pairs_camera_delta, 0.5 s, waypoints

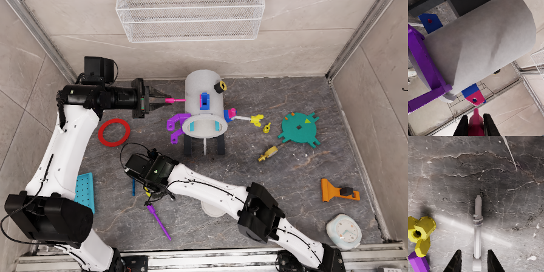R -129 170 795, -9 30 95, 91 -37 20, 27. L -107 -101 657, 86 -4 52, -2 -100 -5, 13. Camera 838, 0 -45 -89

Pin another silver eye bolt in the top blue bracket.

R: position x=-2 y=+7 z=+28 rotation rx=+0.1 ry=-0.1 rz=+0.2 grip=+1 | L: grip=-13
